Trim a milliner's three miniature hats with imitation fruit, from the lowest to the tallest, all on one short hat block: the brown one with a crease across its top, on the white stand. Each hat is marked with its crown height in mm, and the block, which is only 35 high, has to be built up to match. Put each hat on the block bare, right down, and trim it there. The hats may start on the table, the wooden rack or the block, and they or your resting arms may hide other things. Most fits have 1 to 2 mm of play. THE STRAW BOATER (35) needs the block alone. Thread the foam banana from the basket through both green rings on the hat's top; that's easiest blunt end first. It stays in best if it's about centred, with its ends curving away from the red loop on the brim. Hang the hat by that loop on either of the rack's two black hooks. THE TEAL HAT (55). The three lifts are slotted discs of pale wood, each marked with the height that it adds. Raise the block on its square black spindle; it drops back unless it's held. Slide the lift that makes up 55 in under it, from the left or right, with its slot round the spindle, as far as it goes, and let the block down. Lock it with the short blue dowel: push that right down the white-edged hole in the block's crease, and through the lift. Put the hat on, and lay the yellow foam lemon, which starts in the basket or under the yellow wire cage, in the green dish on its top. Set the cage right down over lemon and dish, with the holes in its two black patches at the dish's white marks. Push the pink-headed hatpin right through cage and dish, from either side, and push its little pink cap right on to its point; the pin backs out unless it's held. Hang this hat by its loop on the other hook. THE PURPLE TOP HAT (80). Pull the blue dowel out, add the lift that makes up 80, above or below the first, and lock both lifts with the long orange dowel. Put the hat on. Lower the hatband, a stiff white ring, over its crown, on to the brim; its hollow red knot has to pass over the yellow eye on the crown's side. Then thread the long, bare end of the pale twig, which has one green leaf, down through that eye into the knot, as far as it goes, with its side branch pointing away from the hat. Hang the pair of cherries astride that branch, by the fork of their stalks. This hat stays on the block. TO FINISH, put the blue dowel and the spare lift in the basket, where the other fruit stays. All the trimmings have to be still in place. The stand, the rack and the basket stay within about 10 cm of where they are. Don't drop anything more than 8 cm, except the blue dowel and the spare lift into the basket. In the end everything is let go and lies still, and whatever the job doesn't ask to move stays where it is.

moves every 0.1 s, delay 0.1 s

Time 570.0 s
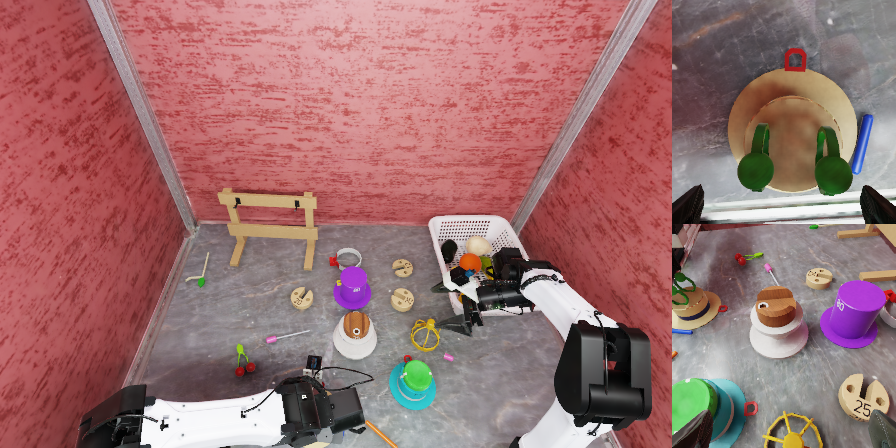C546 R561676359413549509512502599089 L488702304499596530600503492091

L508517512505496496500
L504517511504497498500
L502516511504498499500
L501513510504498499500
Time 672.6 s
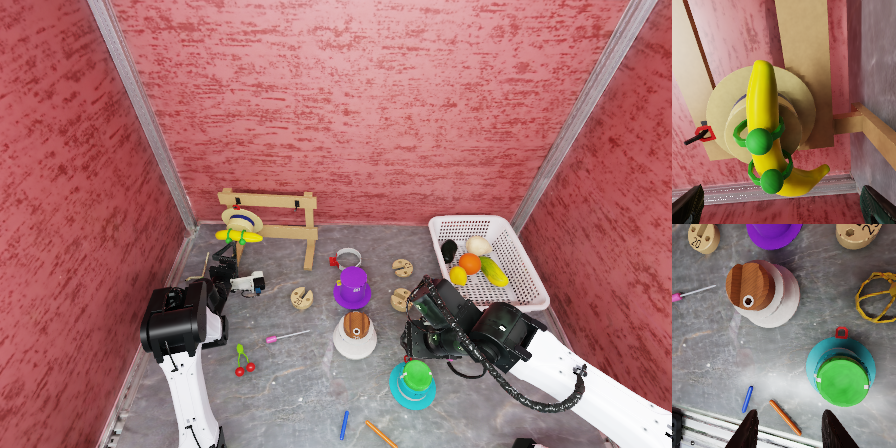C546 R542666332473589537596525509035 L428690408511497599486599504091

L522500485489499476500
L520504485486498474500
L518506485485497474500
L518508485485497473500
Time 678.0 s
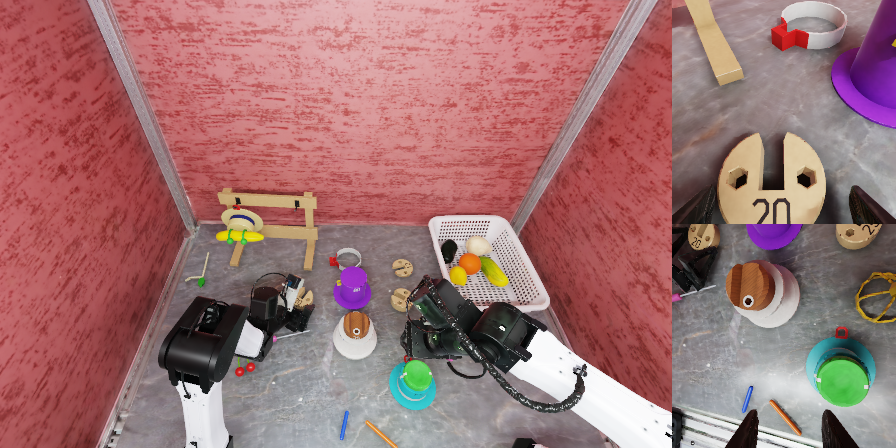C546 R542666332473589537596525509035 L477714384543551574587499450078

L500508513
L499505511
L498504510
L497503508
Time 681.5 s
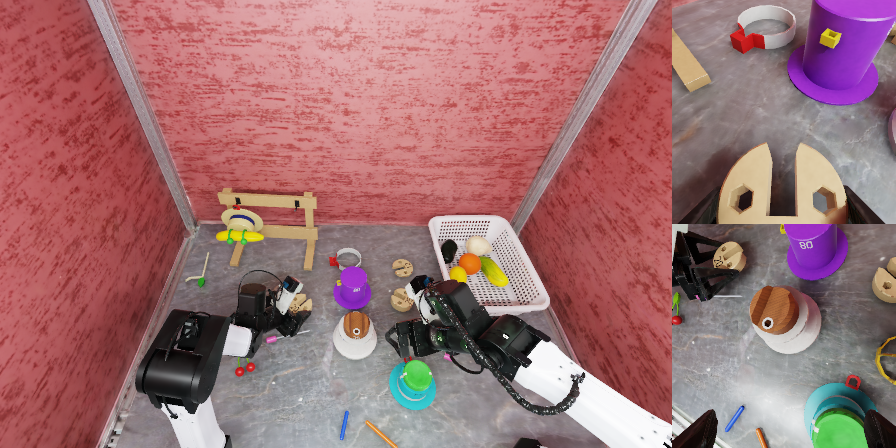C546 R539670340454577544587529540084 L478708376560553561573497431065

R479489517521475511500 L517482480505530499490
R479489516521474511500 L516484479505530499490
R480490516521474511500 L515486476504530499490
R479492515521474510500 L514487475503530498490
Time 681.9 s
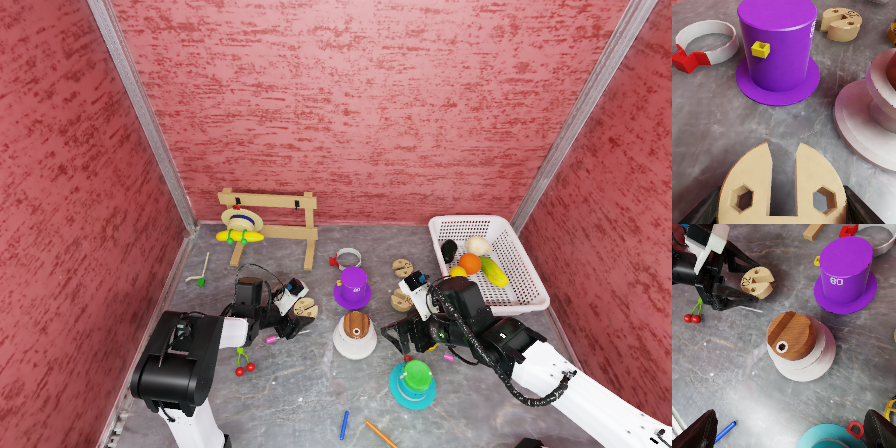C546 R536670345439566544574528561084 L482705371574551543551498414065

R480494514521474510500 L514488473502530498490
R480493513521474510500 L514489472501530498490
R481494513521474511500 L513494471500529498490
R480496512521474511500 L512499469498528498490
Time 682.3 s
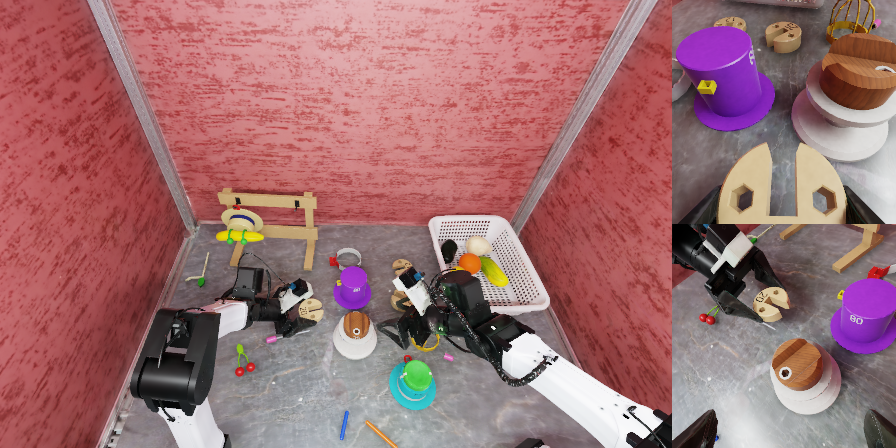C546 R532671351426554539558523578084 L486699367584549523526502403065

R479503512522474511500 L513502470497523498490
R479509512522474511500 L514502473496519498490
R482518509520477510500 L516501478497513497490
R486520506517481508500 L516501485497508497490
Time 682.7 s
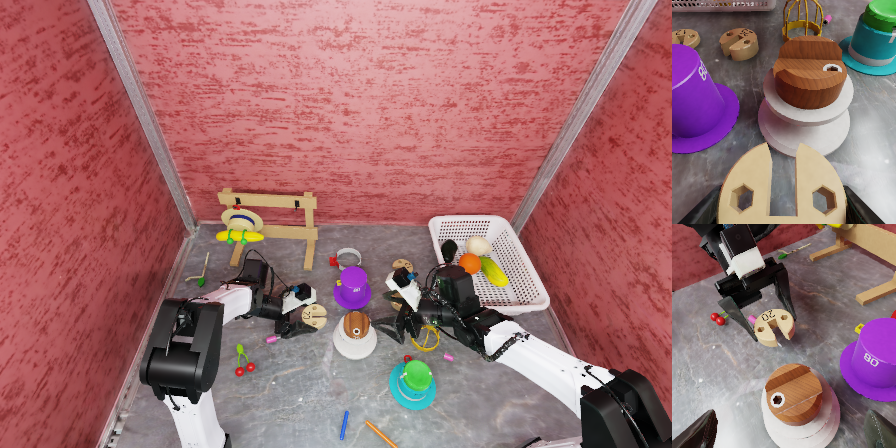C546 R527676356415543529539515591084 L489698362586550505505502400065

R489518502515485507500 L513501490498505497490
R491513501514487507500 L512502493498503498490
R494506500511490506500 L509502495498502498490
R497506498508493505500 L509502496498501498490
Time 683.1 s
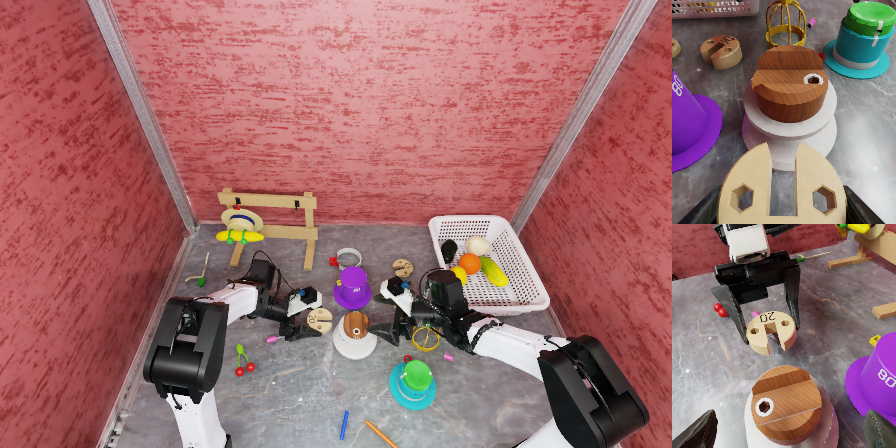C546 R524684358410536522527507596084 L493698359587550501500501400065

R500506496506495504500 L508502497497501498490
R501509495504496503500 L508502497497500498490
R502511495503496502500 L508503496497500498490
R502510495502496502500 L507503497498500498490
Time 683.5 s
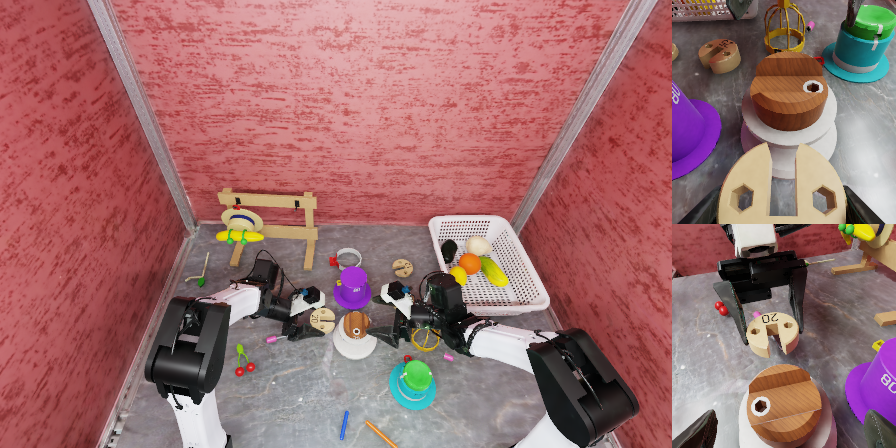C546 R524686358408533521524503597084 L494698360587549501500501400065

R502509495502497502500 L507504495
R502510495502497501500 L507504495497501499490
R502509495501497501500 L506504495497501499490
R502506496501497501500 L505503495
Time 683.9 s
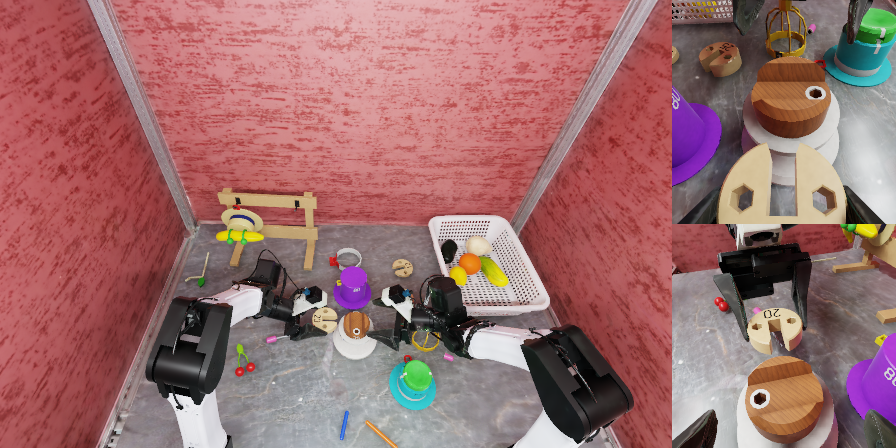C546 R524689358408532521523502597084 L496698360587549501500501400065

R501504496501497501500 L503503496
R501504495501497501500 L503503497
R501504495 L503503496
R501504495 L503503497
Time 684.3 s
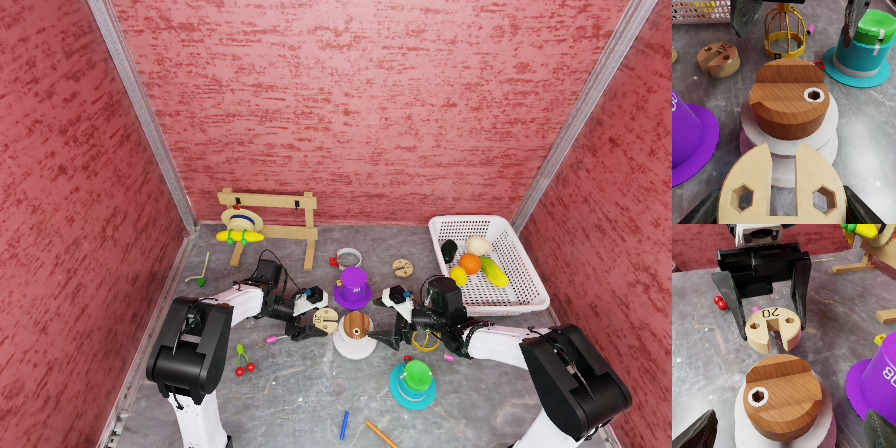C546 R525689358408532521523501597084 L496698359587549500500501400065

R500503496 L502503497
R500502497 L501503497
L501504497
L501503497
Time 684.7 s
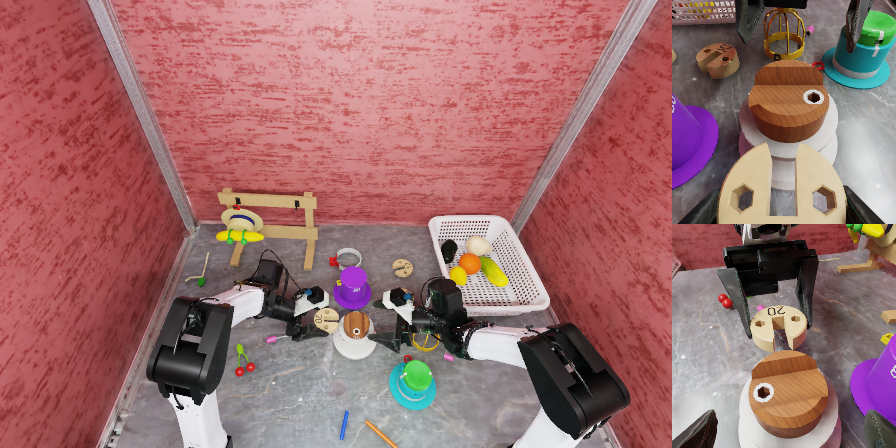C546 R525690357407531519521501598084 L497698359587549500500501400065

L501502498
hold
hold
hold
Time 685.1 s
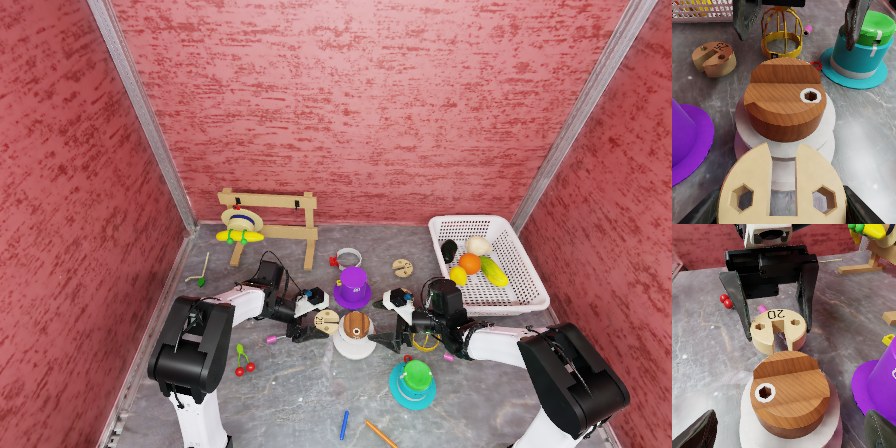C546 R525690357407531519520501598084 L497699359588548499499499400065

R491507502
R484513504500501500500
R484513504
R482509505
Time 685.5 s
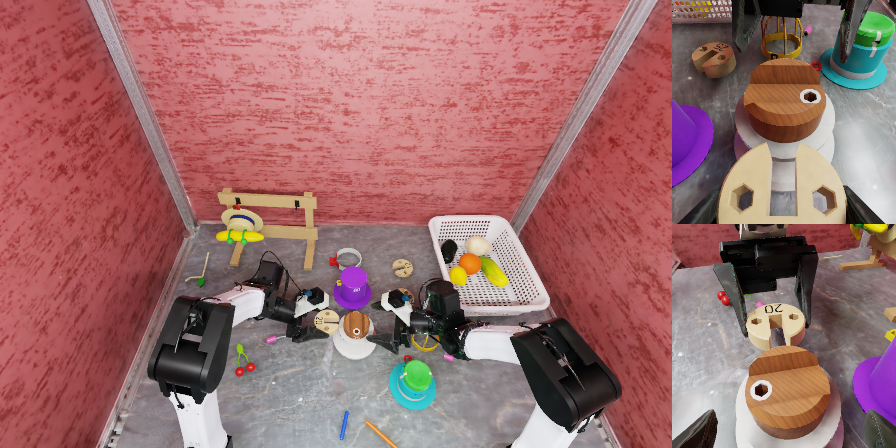C546 R524694357407532518520502598084 L497698359588548499499499400065

R483503507503503500500
R483503508503503500500
R485502508502502501500
R486500509502502501500
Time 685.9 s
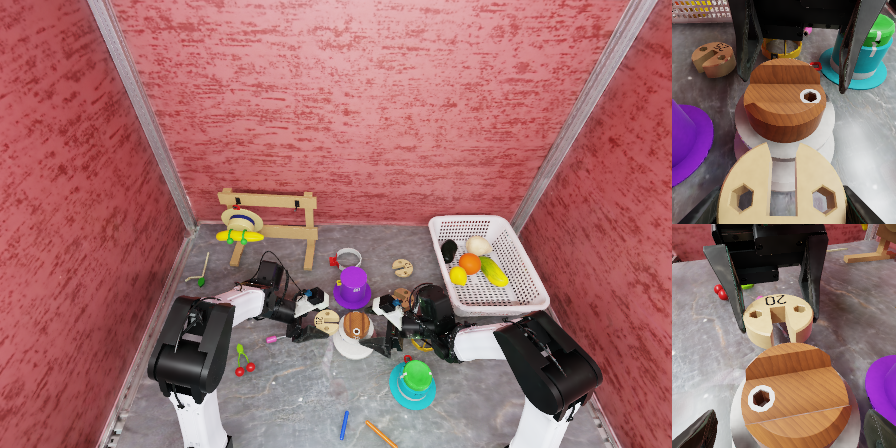C546 R519698357407533518520502598084 L497698359588548499499499400065

R489496509502502501500
R488495508503502501500
R488495508503502501500
R487498508
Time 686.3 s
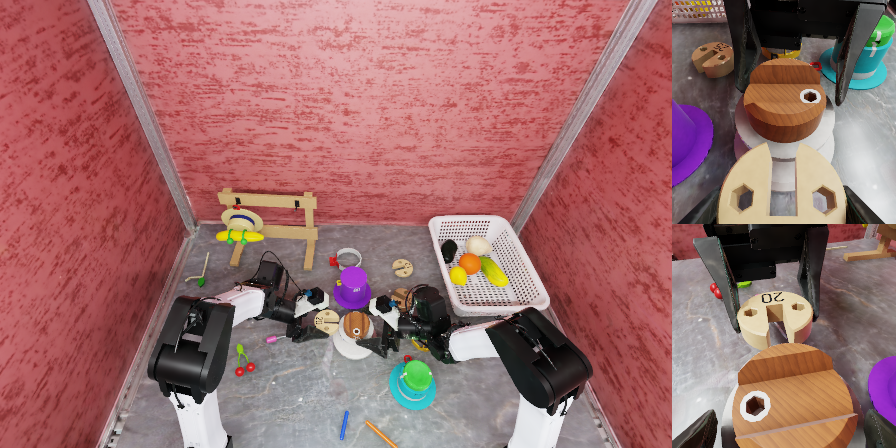C546 R518700358407532519521501598084 L497698359588548499499499400065

R487498508
R489496507
R492496506
R493496505
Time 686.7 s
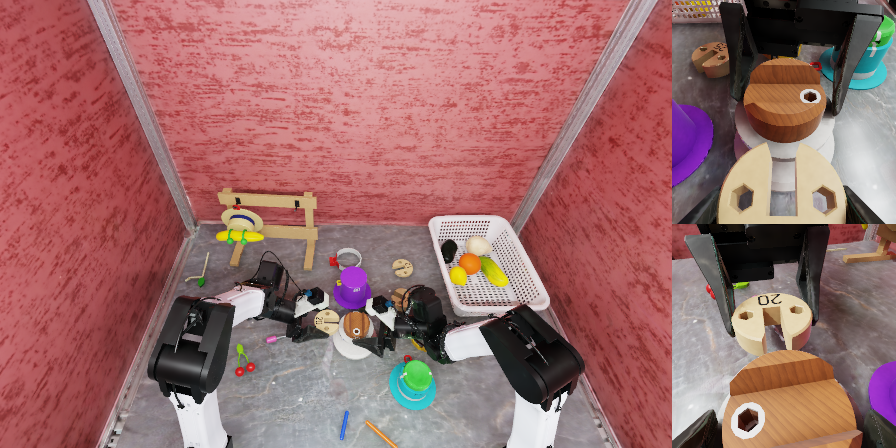C546 R516700359407532520521500598084 L497698359588548499499499400065

R494496504
R494496504
R494496504
R495496504
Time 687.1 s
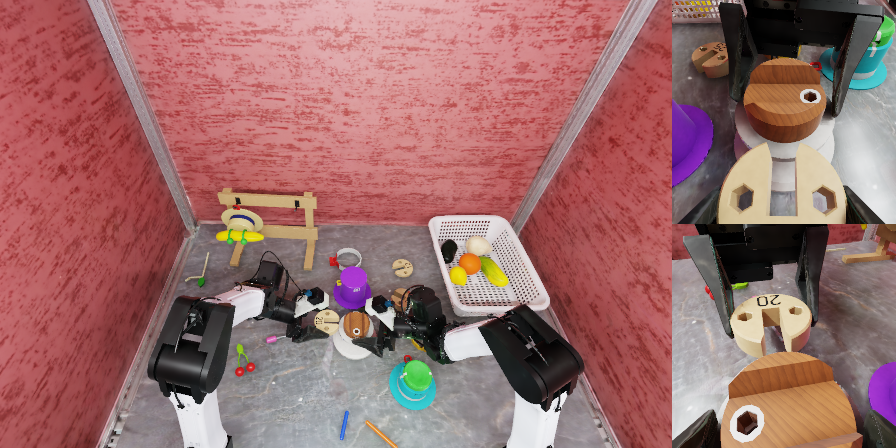C546 R516700359407532520521500598084 L497698359588548499499499400065

R497497503
R499499502
hold
hold
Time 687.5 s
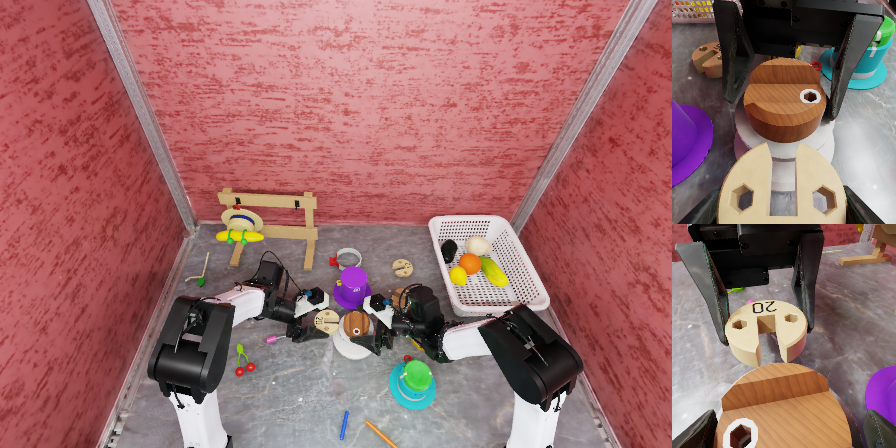C546 R515699360408532521522500597084 L497698359588548499499499400065

hold
hold
R499499500500499500478
R499499500500500500478
R500500500500500500487
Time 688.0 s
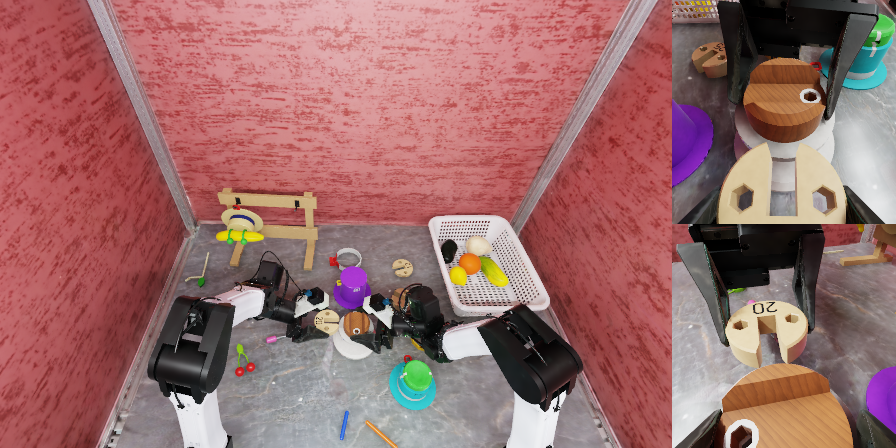C546 R514699359407532520521501598072 L497698359588548499499499400065

R501499503501501500495
R501499503501501500495
R501499503501501500495
R501499503501501500505
R501499503
R501499503
R501499503
R501499503
R501499503
R501499503
R501499503
R501490503
R501482503
R501473503
R501464502
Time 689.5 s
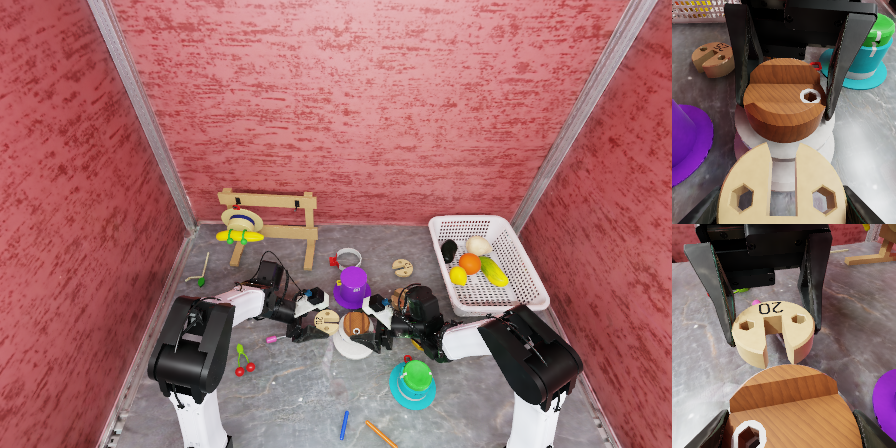C546 R514699359407532519520501598068 L497698359588548499499499400065

R502460502
R502460502
R502470502
R502480503
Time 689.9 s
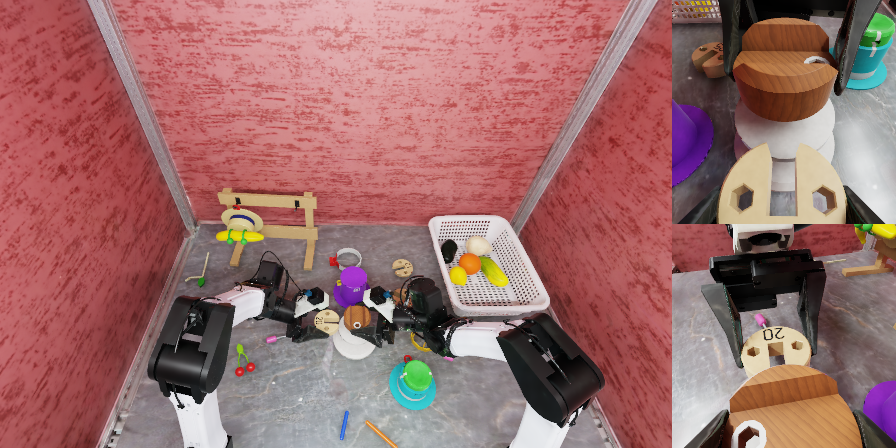C546 R514690359407532519521501598068 L497698359588548499499499400065

R502486503
R502488503
R502488503
R502488503
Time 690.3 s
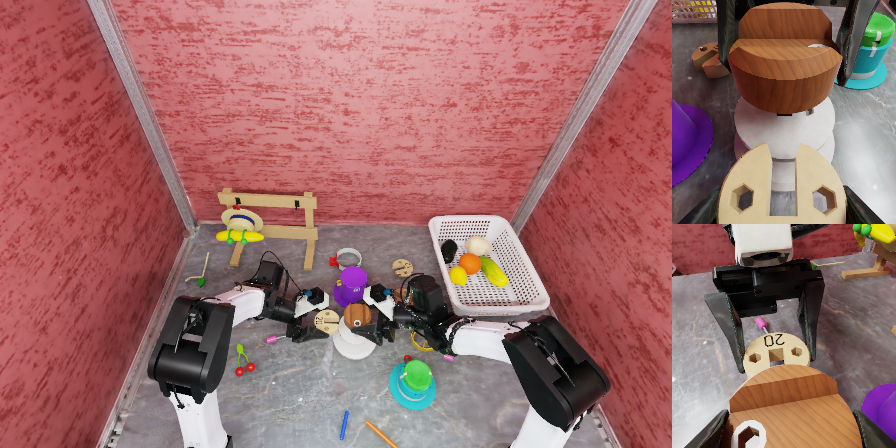C546 R514689359407532519521502598068 L497698359588548499499499400065

R501489503
R501492502
R500495502
R500497502
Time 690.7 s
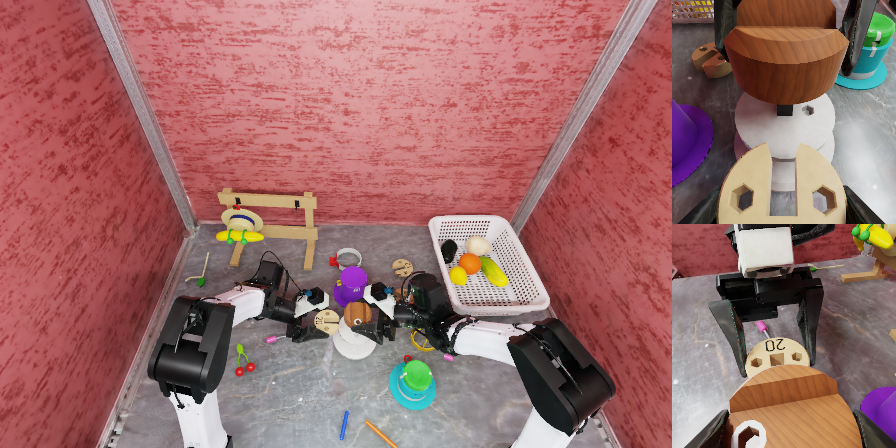C546 R514687359407532519521501598068 L497698359588548499499499400065

R499497501
R499497501
R500497501
R500497502
R500498501
R499498501
R499498501
R500498501
R500498501
R500498501
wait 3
L502500499
L505501499500500499490
L509501499
L512501499
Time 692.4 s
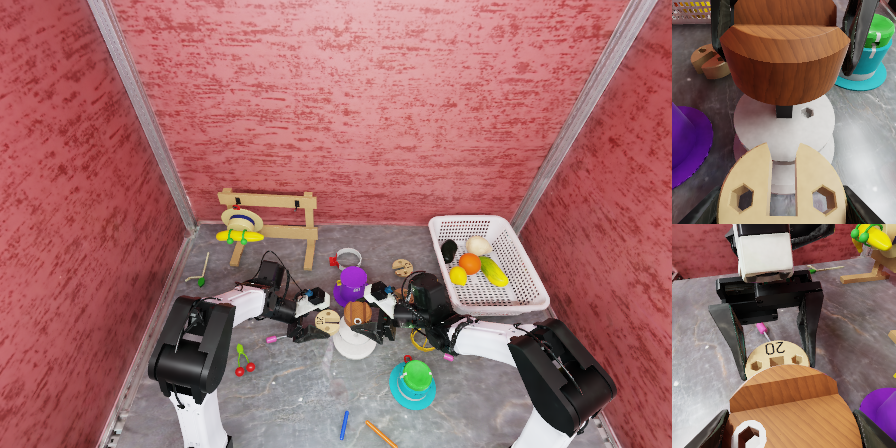C546 R514686359407532519521501598068 L498698358588548499499499400065

L512502499
L511503498
L508504498
L507505498
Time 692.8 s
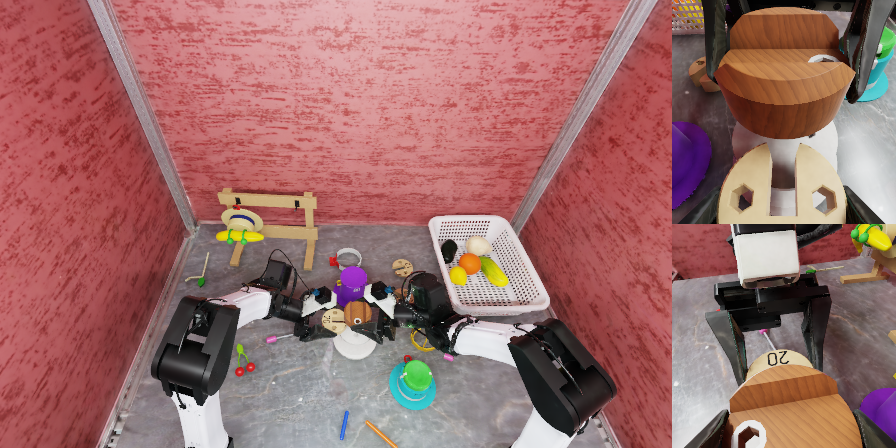C546 R514686359407532519521501598068 L502697359589546498498500400065

L507506499
L507506499
L505507499
L501507499
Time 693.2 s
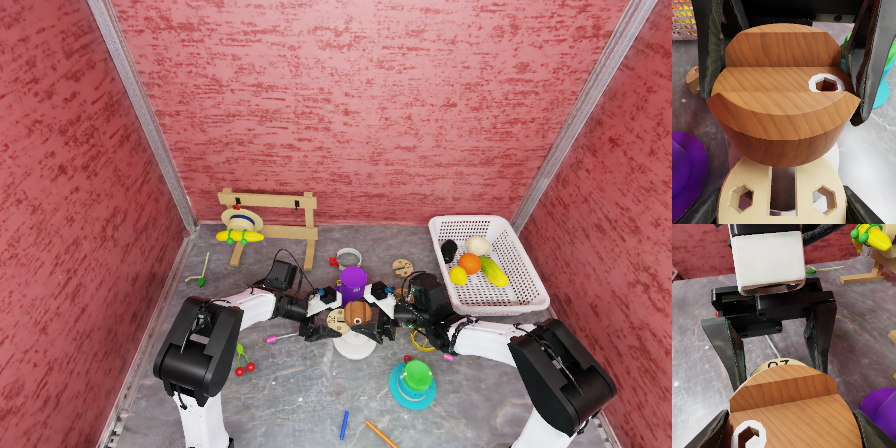C546 R514686359407532519521501598068 L506697358589546498498500400065

L498508499500497502490
L497508499
L497508499
L497506500
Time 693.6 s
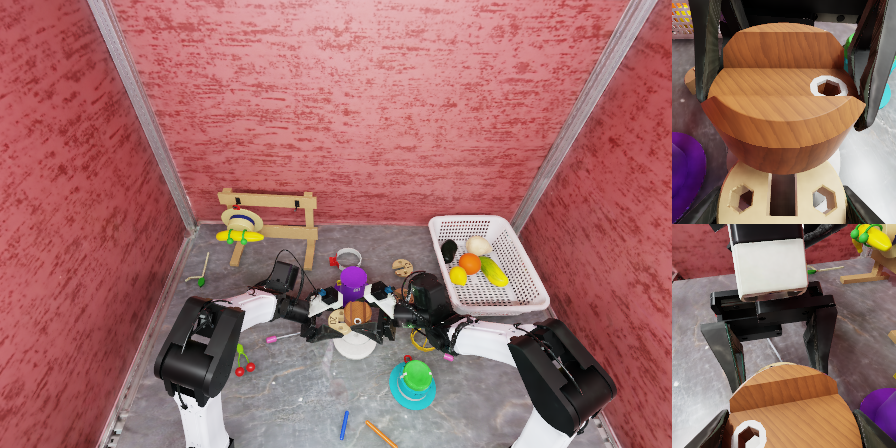C546 R514686359407532519521501598068 L506697358589546498499499400065

L498504500
L499502500
hold
hold
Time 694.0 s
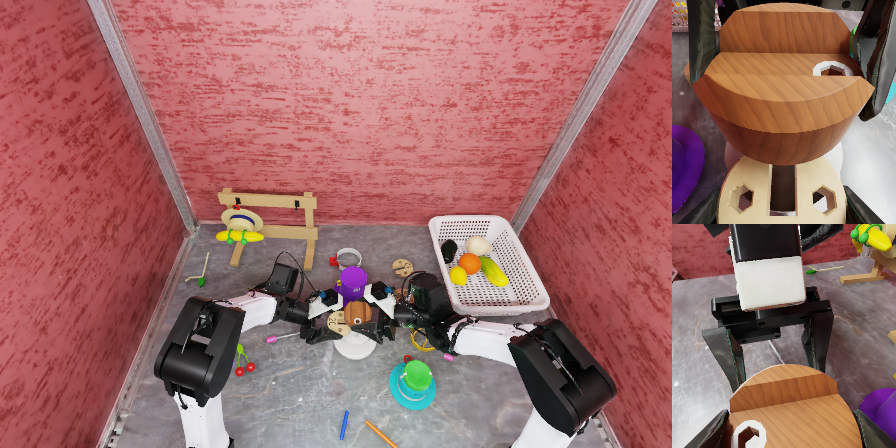C546 R514686359407532519521501598068 L505699358588547500500499400065

L500498500
L500498499
L500498499
L500498500
L500497500
L500497500
L500497500
L500498500
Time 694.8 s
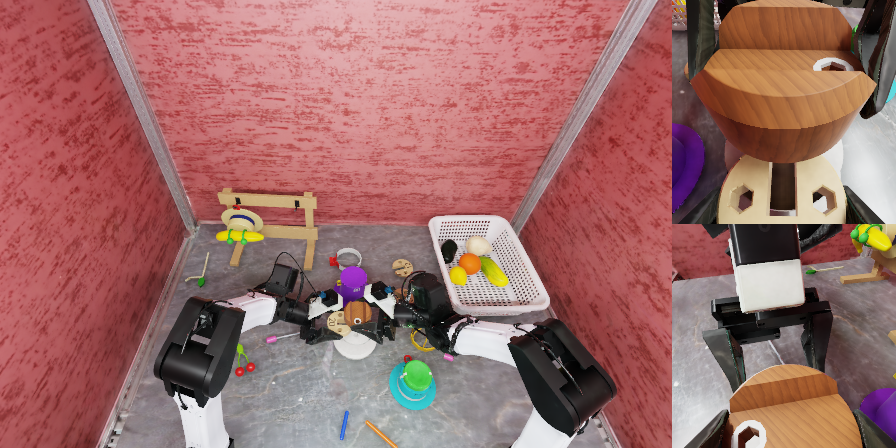C546 R514686359407532519521501598068 L505699358588547500500499400065

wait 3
L502499500
L504499500500501500490
L506499500
L508499500
L508498502500501500490
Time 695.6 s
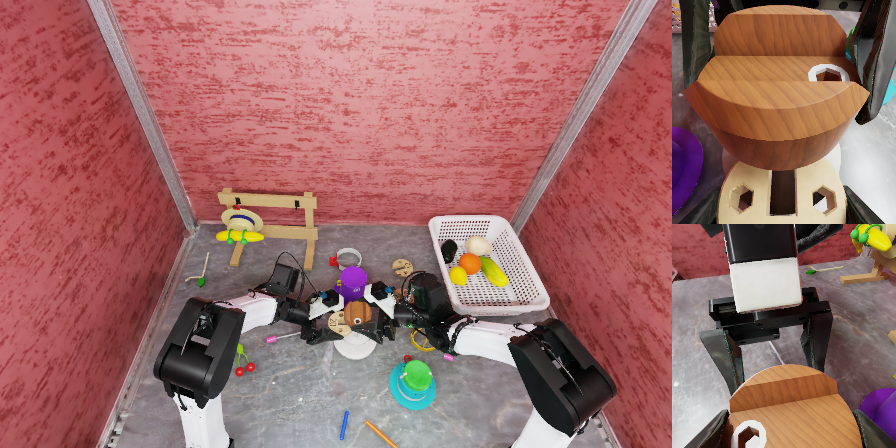C546 R514686359407532519521501598068 L506699358588547499499500400065

L508498503
L510498503
L512499503
L511499502
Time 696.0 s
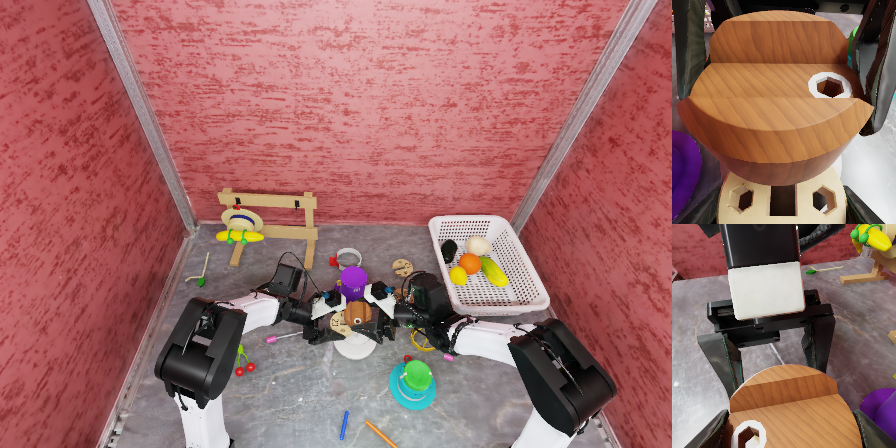C546 R514686359407532519521501598068 L508699358588548500500500400065

L512499501
L513500501
L513501501
L513501500
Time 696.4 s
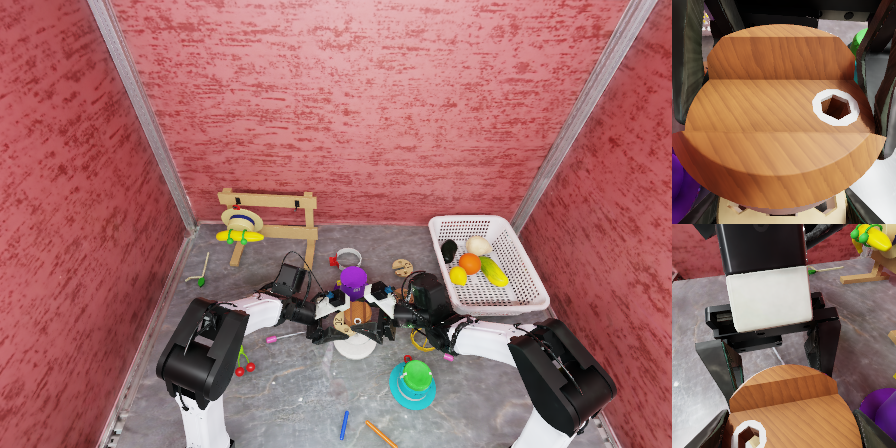C546 R514686359407532519521501598068 L510698358588548500500501400065

L513502500
L512503500
L512504500
L513505500
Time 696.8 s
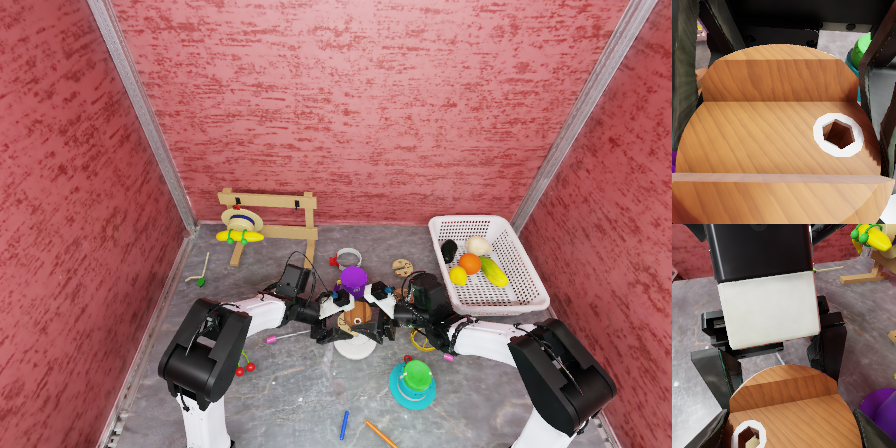C546 R514686359407532519521501598068 L512698358588548500500501400065

L512505500
L511506500
L510507500498502499490
L509508501498502499490
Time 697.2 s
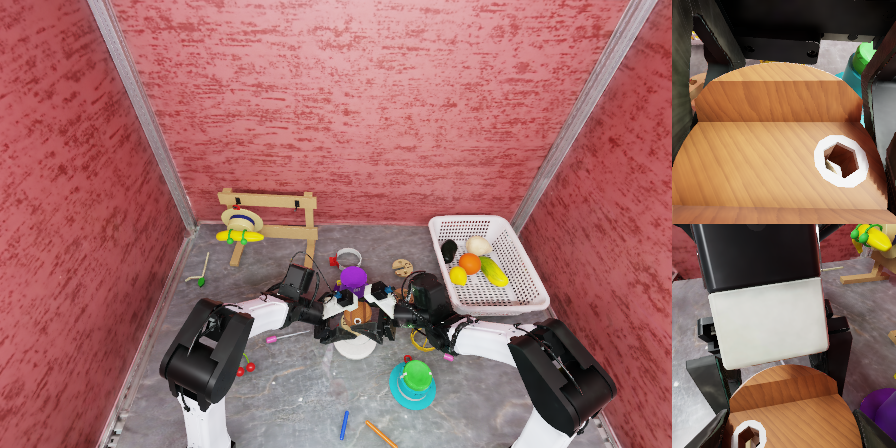C546 R514686359407532519521501598068 L514697358588548501500502400065

L507508500498502500490
L506506500
L505505500
L505505500
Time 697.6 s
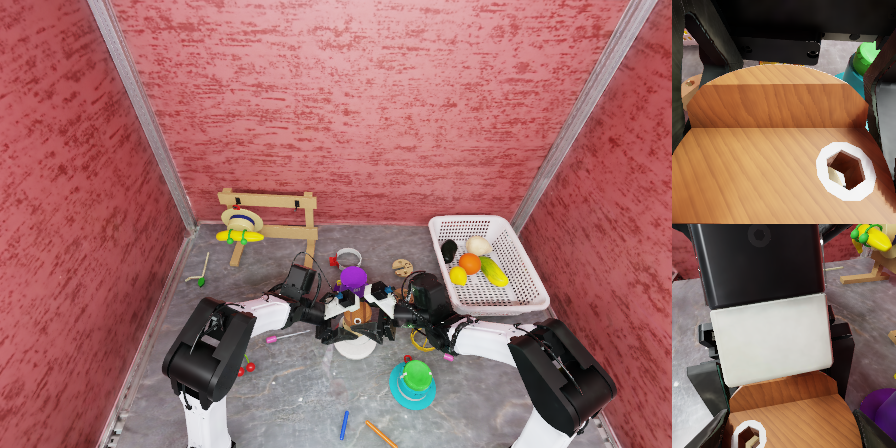C546 R514686359407532519521501598068 L515698358588548500499502400065

L504506501
L503505500
L502503500
hold
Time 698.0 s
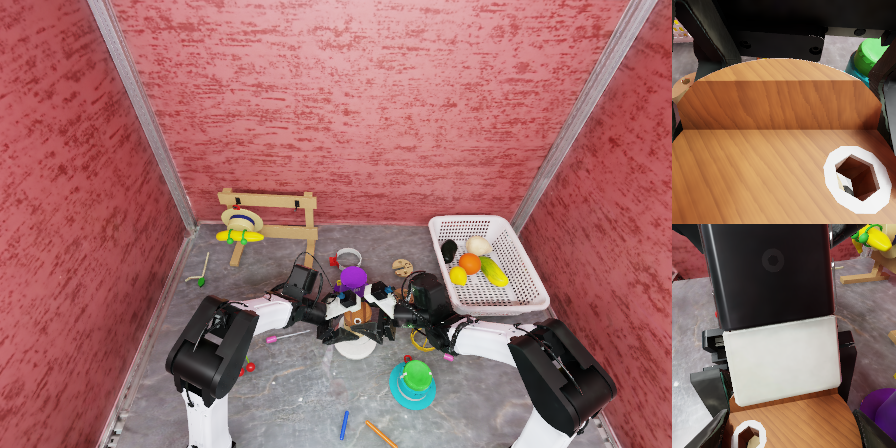C546 R514686359407532519521501598068 L516699358588548499499500400065

hold
L502499500
L501499500
L501498500
L501498500500500499527
L501498500500500499527
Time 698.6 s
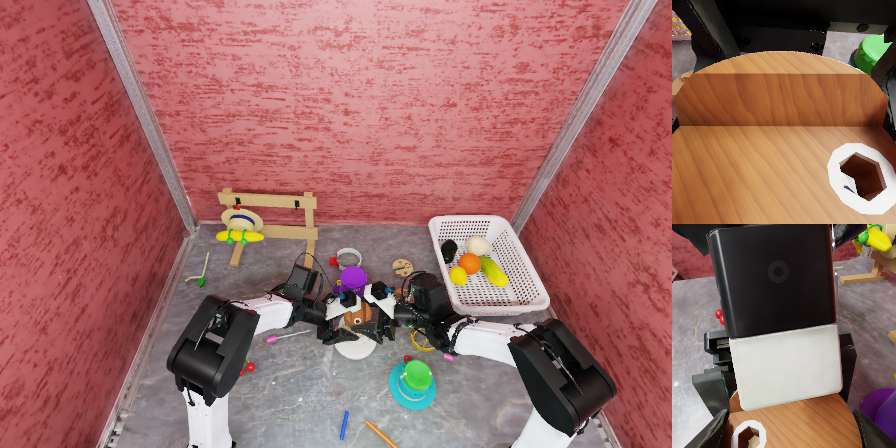C546 R514686359407532519521501598068 L516700358588548499498500400069

L501499501500500499519
L498501502
L497502503
L496502502
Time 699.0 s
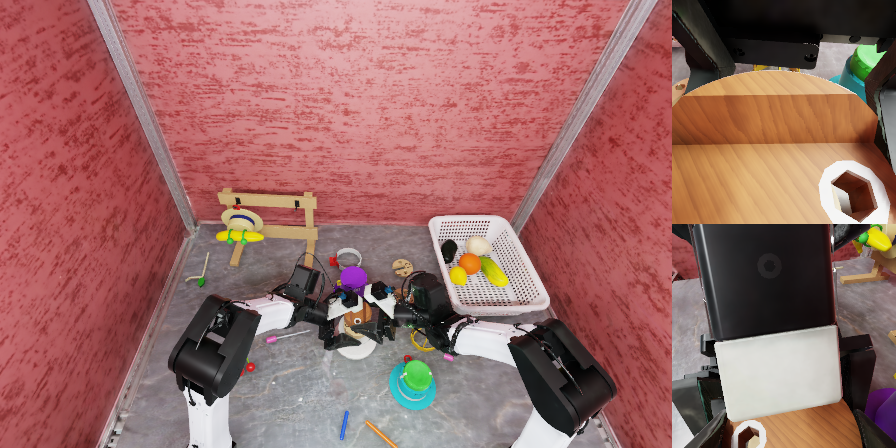C546 R514686359407532519521501598068 L517699357588547497497500400090

L497502502
L498502501
L498502501
L498502501
L498502500
L498501500
L498502500
L498501500
L498501500
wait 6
L496500500
L492499500
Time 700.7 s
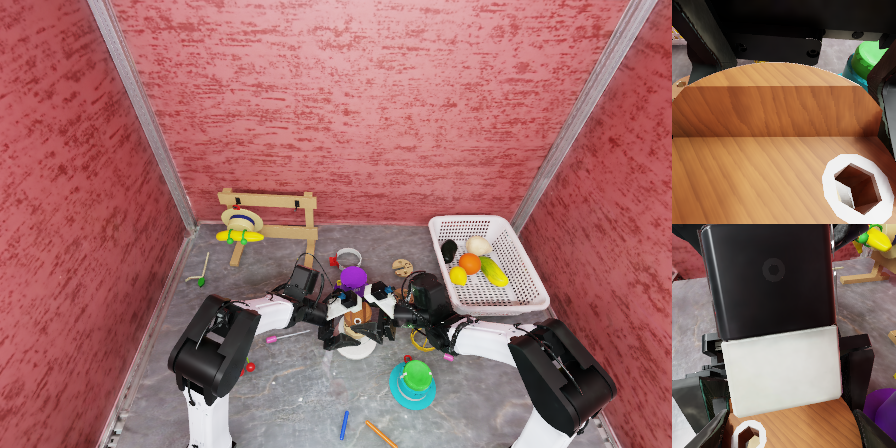C546 R514686359407532519521501598068 L517699357588547498498500400090

L488499500
L487498499
R500506501 L485495498
R500511501 L484493496501503499500
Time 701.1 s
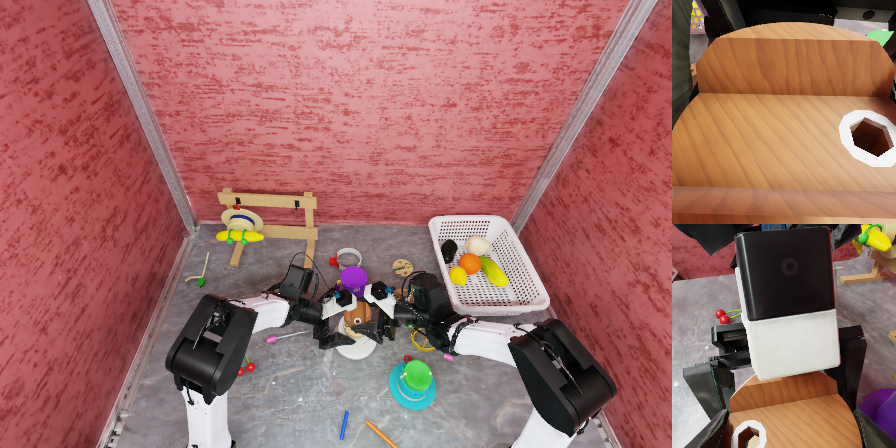C546 R514686359407532519521501598068 L513701359588548499500498400090

R500515501 L481490496501503498500
R499519501 L480488495502503498500
R499521501 L483485495502504497500
R499518501 L490484494502505497500
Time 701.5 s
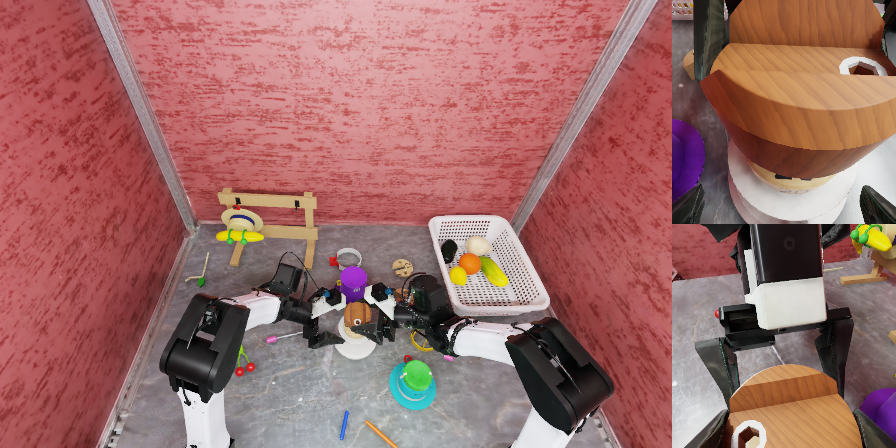C546 R514688359407531520521501598068 L506701360587550500502498400090

R500516501 L493485494502505496500
R500515501 L495484495502505496500
R500516501 L495482498503504496500
R500517502 L495481500503503496500
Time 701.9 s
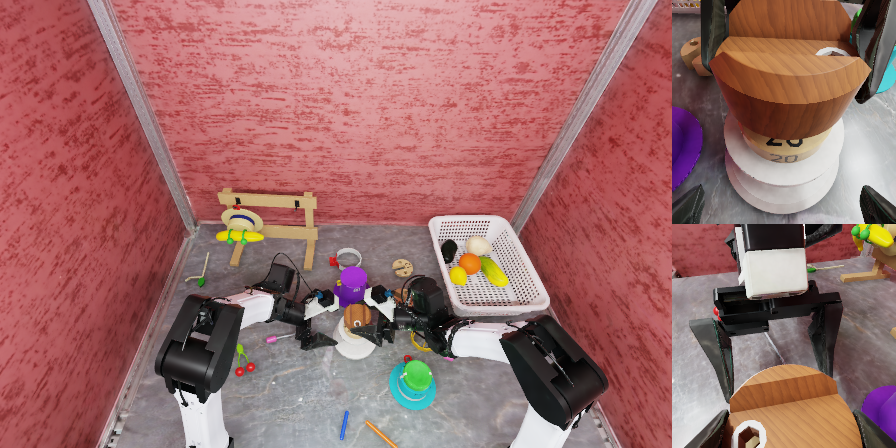C546 R514689359407530520521501598068 L502702358586551499501496400090

R500517502 L496480500504503495500
R500517502 L496479501504503495500
R500515501 L498480501504504495500
R500513501 L501481501503504495500
